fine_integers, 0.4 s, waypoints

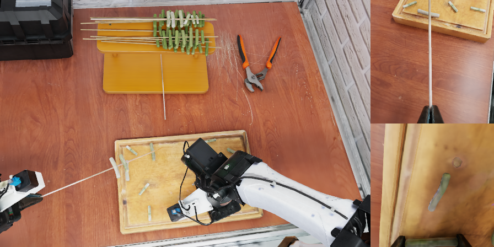R 159 -162 35, 0 0 -100, 93 37 0, 47. L 161 226 104, 27 -65 -71, -93 -38 0, 1. Camera -4 -5 872, 40 -11 -91, -5 -99 10
15851,-16243,3462,17642,25953,-39,4669,16119,22637,10424,21308,-14374,8764,90

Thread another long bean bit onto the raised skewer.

17503,-15057,7931,17682,26029,-36,4292,16142,22649,10448,21309,-14381,8772,0
